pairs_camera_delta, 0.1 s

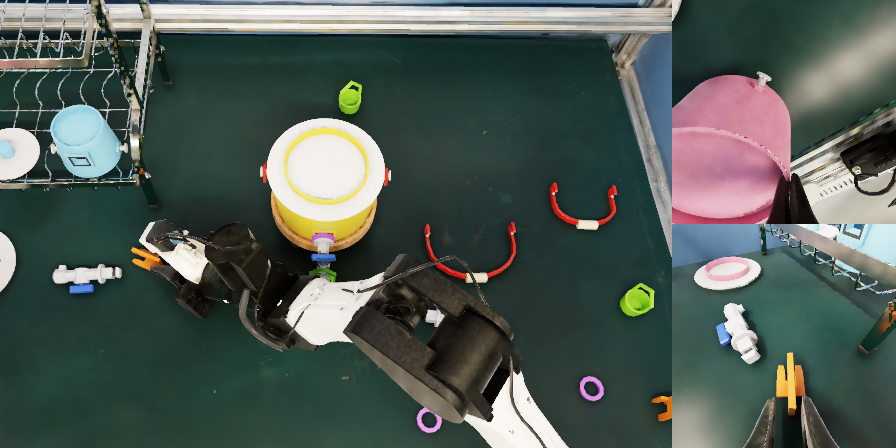R -241 55 890, -86 -16 48, 39 -82 41, 20. L -473 201 709, -2 45 89, 83 50 -24, 3. Camera 866, 5 -43 -90

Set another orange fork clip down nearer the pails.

R: position x=-8 y=-2 z=+7 rotation rx=-0.6 ry=+0.7 rz=-0.1 grip=-1 | L: position x=+0 y=+0 z=+0 grip=-3
